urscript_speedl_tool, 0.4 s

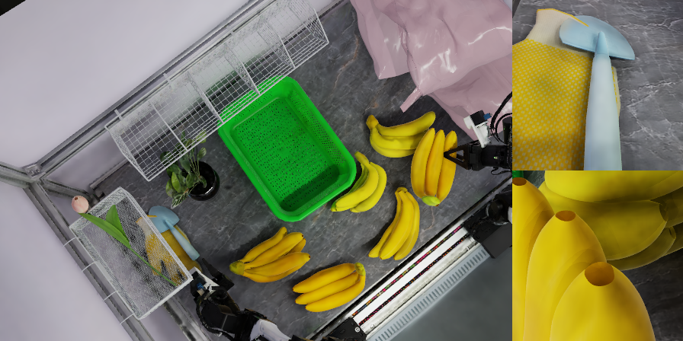R 517 1465 258, -76 63 16, 65 70 31, 33. L -161 1508 -50, -55 45 71, 77 -6 63, 47. Camera 1587, 0 99 14, 100 0 0

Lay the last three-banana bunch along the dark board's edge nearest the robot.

speedl(in_tool([-0.066, 0.101, 0.002, 0.00, -0.15, -0.06]), a=5) # right
rq_move(255) # right
speedl(in_tool([-0.011, 0.000, 0.029, -0.01, -0.07, 0.00]), a=5) # left
rq_move(124) # left
